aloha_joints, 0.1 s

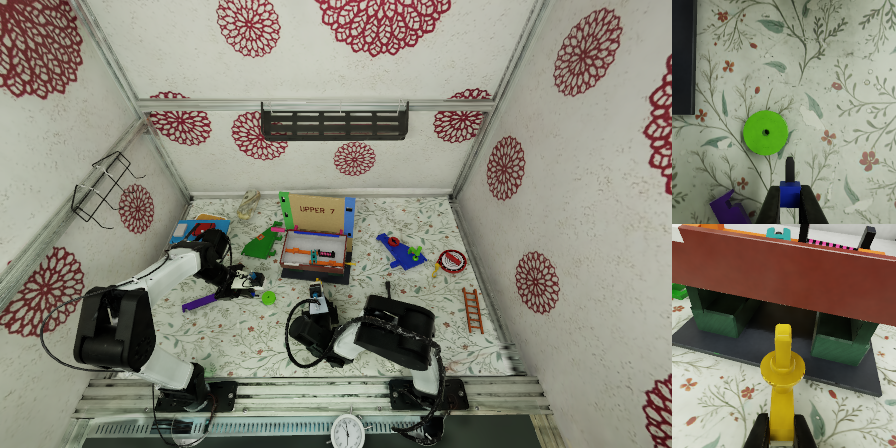R joints 69 111 38 31 59 32, 263 -12 55, 95 7 -31, 10 -99 6, 12. L joints -6 90 58 -56 29 92, 258 198 88, -1 -47 -88, -99 14 -6, 11. Camera -130 -64 879, 64 0 -77, -1 -100 0
[-0.102, 1.573, 1.005, -0.973, 0.506, 1.600, 0.12, 1.211, 1.930, 0.659, 0.538, 1.034, 0.561, 0.13]

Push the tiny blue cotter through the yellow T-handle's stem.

[-0.175, 1.555, 1.077, -0.998, 0.487, 1.447, 0.00, 1.218, 1.986, 0.683, 0.592, 1.041, 0.572, 0.00]
